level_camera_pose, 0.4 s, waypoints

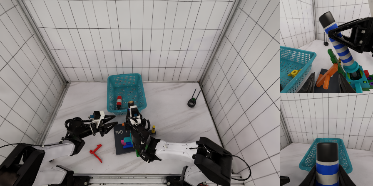R -39 632 414, -21 2 98, 98 1 21, 34. L -137 686 390, 91 1 42, 42 -2 -91, 38. Camera 886, 0 76 65, 100 0 0
R490658353479502598598501521034 L466672348591501542542498409038

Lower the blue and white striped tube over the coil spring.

R490658353478502598598501522047 L466672348591502542542498409038
